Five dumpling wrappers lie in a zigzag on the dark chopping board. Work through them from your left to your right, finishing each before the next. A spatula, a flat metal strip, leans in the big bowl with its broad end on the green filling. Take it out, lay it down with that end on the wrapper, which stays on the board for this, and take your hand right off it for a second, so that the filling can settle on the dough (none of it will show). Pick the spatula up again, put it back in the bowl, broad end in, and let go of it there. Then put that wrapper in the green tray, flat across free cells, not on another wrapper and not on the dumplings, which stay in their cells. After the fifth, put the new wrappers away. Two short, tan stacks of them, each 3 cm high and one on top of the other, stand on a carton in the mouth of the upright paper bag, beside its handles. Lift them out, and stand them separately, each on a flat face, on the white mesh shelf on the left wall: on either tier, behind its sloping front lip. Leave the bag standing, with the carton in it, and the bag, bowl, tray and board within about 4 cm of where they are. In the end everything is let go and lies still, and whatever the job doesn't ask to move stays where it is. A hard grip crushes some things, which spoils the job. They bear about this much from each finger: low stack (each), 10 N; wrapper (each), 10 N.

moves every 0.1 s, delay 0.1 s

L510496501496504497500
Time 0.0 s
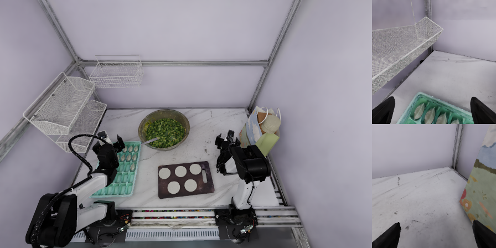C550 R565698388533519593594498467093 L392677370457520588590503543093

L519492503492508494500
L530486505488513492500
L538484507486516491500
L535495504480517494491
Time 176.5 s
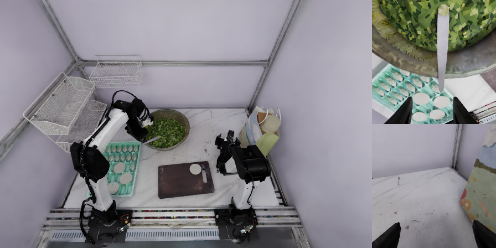C550 R565698388533519593594498467093 L438679371503600501579498438045

L517503514501501499495
L513502512
L513502511501500500500
L512503508
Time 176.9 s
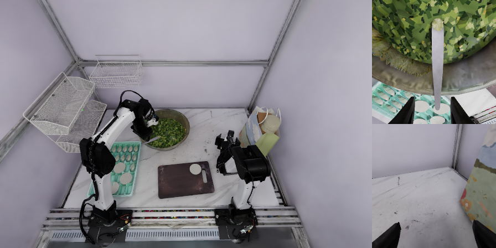C550 R565698388533519593594498467093 L442682374503600500577498437041

L511502508500500500500
L507499506
L506499506
L506499504500500500500
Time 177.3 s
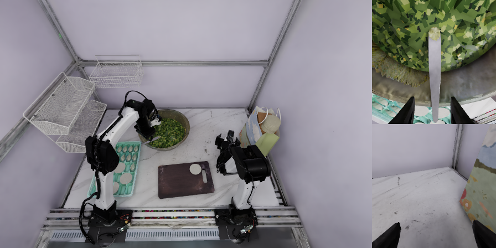C550 R565698388533519593594498467093 L445684376503600500577498436041

L507501504
L507500504
L505499502
L503496503
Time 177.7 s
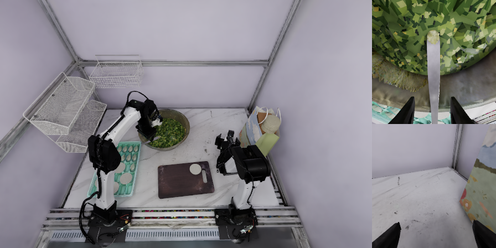C550 R565698388533519593594498467093 L446686377502600498576497435041

L503495502
L503495502
L502495502
L502496502
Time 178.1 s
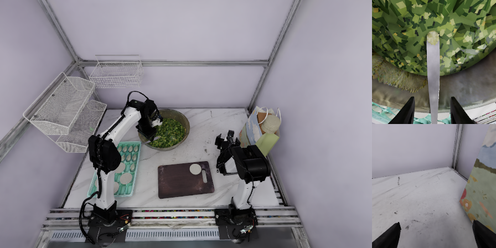C550 R565698388533519593594498467093 L446685377502600499576498436041

L501497501
hold
hold
hold
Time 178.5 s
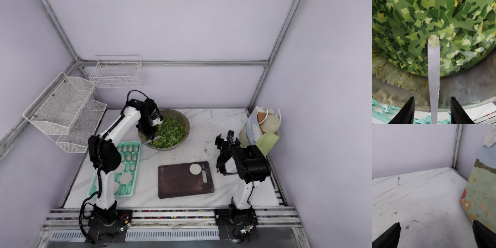C550 R565698388533519593594498467093 L447684378503600500577498436041

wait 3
L503508503498500502495
L505515505496500504495
L505516505496499504500
L503517502496499504500
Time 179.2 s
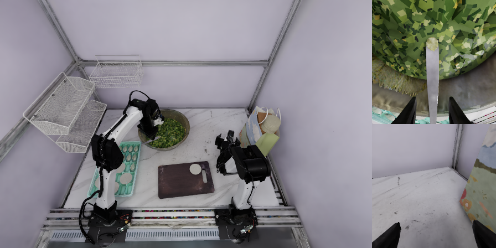C550 R565698388533519593594498467093 L449688379502600497577497436037

L499512500498499503500
L498509501
L499509501500499502500
L498511501
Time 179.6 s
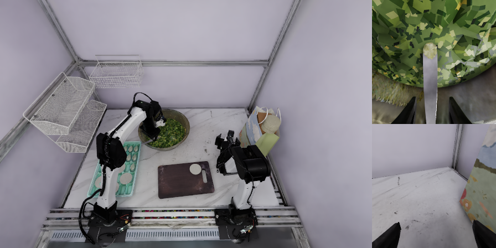C550 R565698388533519593594498467093 L449691379500600495577497437037

L498514500
L498516500
L497515499
L498511500
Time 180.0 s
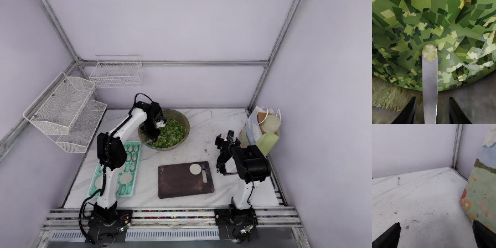C550 R565698388533519593594498467093 L449693379500600494578497437037

L498508500
L498505500500500502495
L497505500499500502495
L497505499499500502495
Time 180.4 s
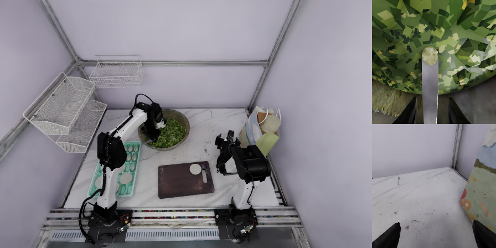C550 R565698388533519593594498467093 L450694379500600495578497437033

L497505500499500502495
L498503500500500501495
L498502500500500501495
L498502499500500501495
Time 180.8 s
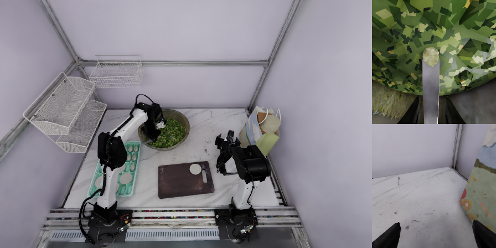C550 R565698388533519593594498467093 L449695379498600494578498437026

L499501499500500501495
L499500499500500500495
L500499500500500500495
L500499500500500500495
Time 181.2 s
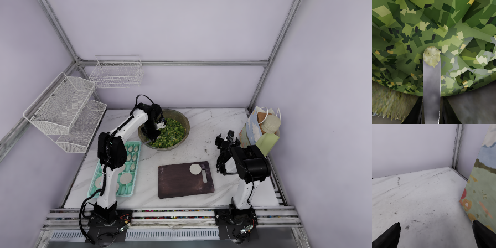C550 R565698388533519593594498467093 L449696379498600494578498437020

L500499500500500500495
L501498500500500499495
L501499500500500499495
L501499501500500499507
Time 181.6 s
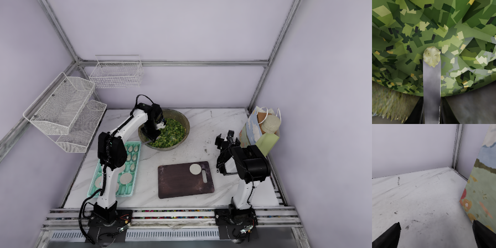C550 R565698388533519593594498467093 L449696379498600494578498437018

hold
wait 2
L501489501502500498500
L501479501503500498500
L511469492505500496500
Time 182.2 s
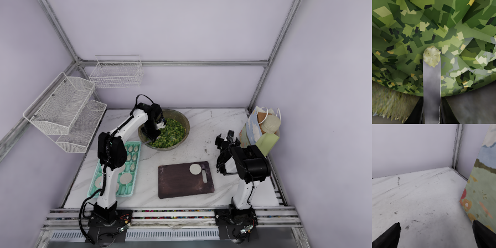C550 R565698388533519593594498467093 L449695380498600495578498437018

L520461482507500495500
L529462472507500494500
L534463466507500493500
L533469468507499493500
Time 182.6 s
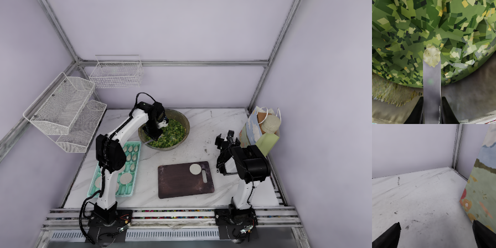C550 R565698388533519593594498467093 L456686374501600501576499435018

L531478469506498494500
L532484472506497494500
L534485473506497493500
L535486474507497493500
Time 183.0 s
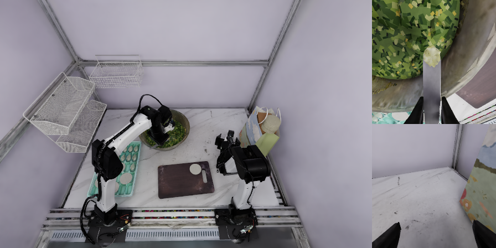C550 R565698388533519593594498467093 L467683363505600504576499435018

L535487474508497493500
L534489474508496493500
L534492474508496493500
L534495476508496493500
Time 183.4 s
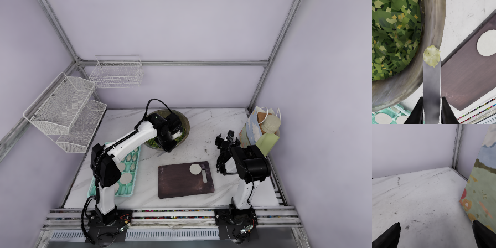C550 R565698388533519593594498467093 L478682353509599507575498434018

L532497478509496493500
L531502480509496493500
L530506482510496492500
L530508484510495492500
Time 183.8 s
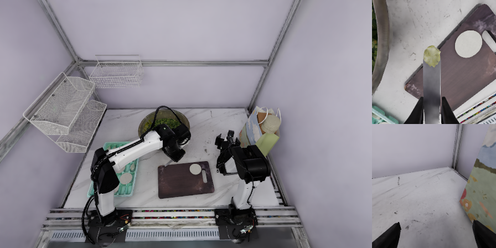C550 R565698388533519593594498467093 L488686343512599510575498434018

L529513487511495491500
L529516490511496490500
L526516492511496490500
L525515496511496490500
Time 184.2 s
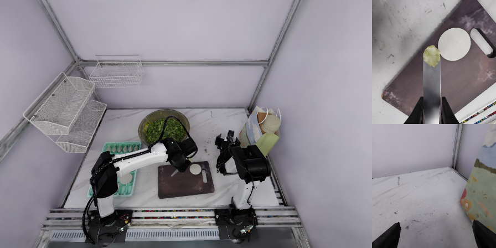C550 R565698388533519593594498467093 L495697335514598515576499434018

L524512499511496490500
L520510502510497491500
L515505505508497492500
L513504505507498493500
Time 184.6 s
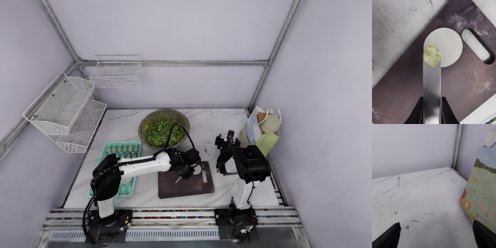C550 R565698388533519593594498467093 L499703332518596520576499435018

L511505504507498494500
L510507502506498495500
L509507502506499496500
L508505503505498497500
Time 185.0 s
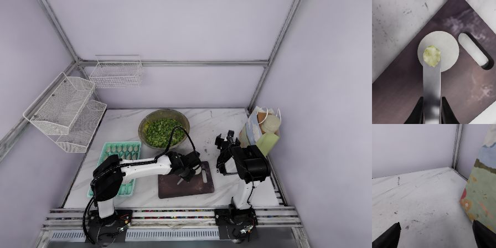C550 R565698388533519593594498467093 L502705332522595522577498436018

L507506503505498497500
L506508502505499498500
L505510502504499498500
L505508503504499499500
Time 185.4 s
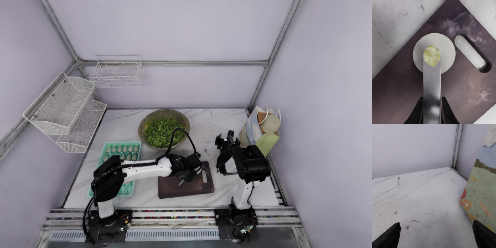C550 R565698388533519593594498467093 L503707331523594524577498436018

L504505504504499498500
L503503504504499499500
L502501503503499499500
L502501503503499499500
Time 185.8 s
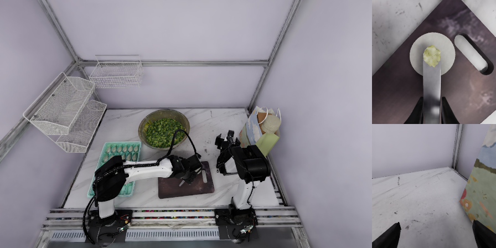C550 R565698388533519593594498467093 L503708331523594525577498436018

L502501503503499499500
L501501503503499499500
L500501502
hold
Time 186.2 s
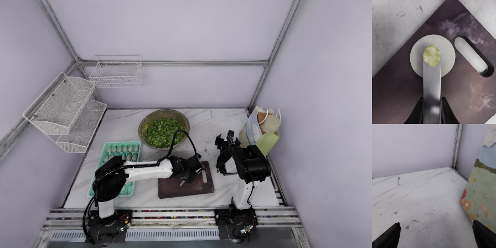C550 R565698388533519593594498467093 L504709332524593527577499437018

hold
hold
hold
hold
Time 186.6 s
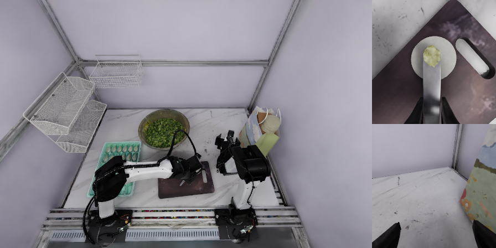C550 R565698388533519593594498467093 L504709332524593528578499437018

L500503499
L500506499
L500509499
L500510499
L501511499
L501511500
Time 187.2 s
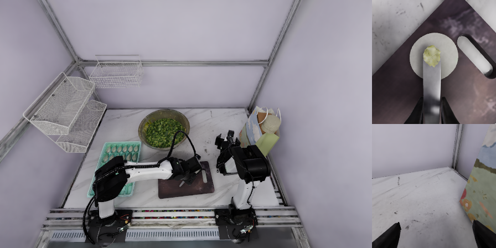C550 R565698388533519593594498467093 L503711332524593528577499437018

L501509500
L501506501
L502503501
L501503501
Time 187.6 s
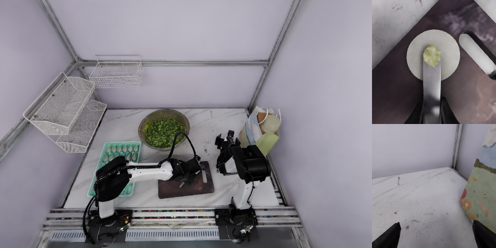C550 R565698388533519593594498467093 L504713332524593528577499437018

L501503501
L500503500499500500515
L500502500499500501515
L500501500500500500510
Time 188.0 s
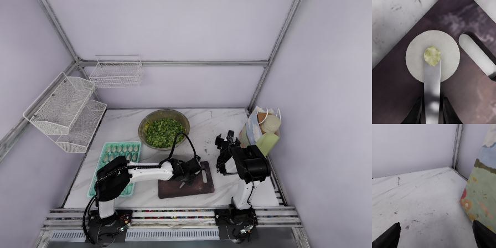C550 R565698388533519593594498467093 L504713332524593528577499437032

hold
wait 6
L500490500
L500481500501500499500
L500472500
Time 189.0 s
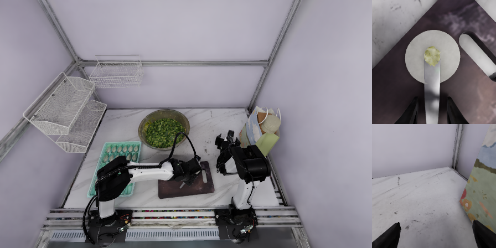C550 R565698388533519593594498467093 L504713332524593528577499437032

L501462501502500498500
L503459501503500496500
L503460501503500496500
L501470500503500497500
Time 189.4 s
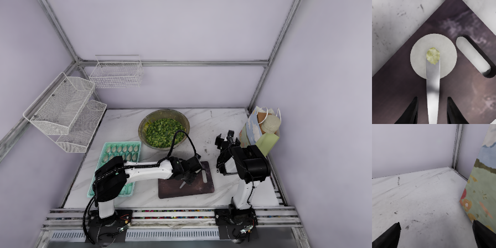C550 R565698388533519593594498467093 L504707332524593528577499437032

L500479500
L500483500
L501484501
L502483501
